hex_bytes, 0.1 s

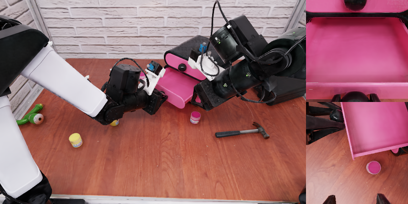R 132 337 379, -32 82 48, 83 0 56, 44. L 22 408 473, 63 42 65, 72 0 -69, 31. Camera 502, -1 68 73, 100 1 0

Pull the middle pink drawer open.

8008008008008008008027EC8017DA800800800C18
